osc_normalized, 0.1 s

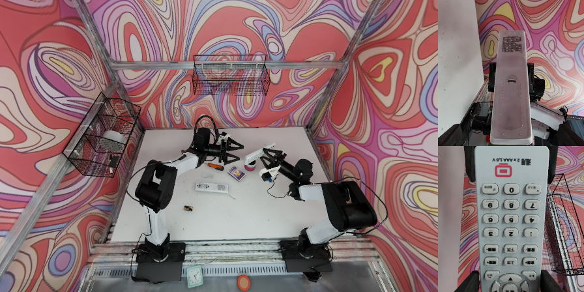R 363 -158 213, 67 74 7, 2 -11 99, 50. L 362 -39 226, -6 -99 -13, 2 -13 99, 82. Camera -141 57 891, 64 -1 -77, -2 -100 -1

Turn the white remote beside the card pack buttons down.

[0.000, 0.000, 0.000, 0.000, 0.000, 0.000, 0.83, 0.000, 0.000, 0.000, 0.000, 0.000, 0.000, -0.89]
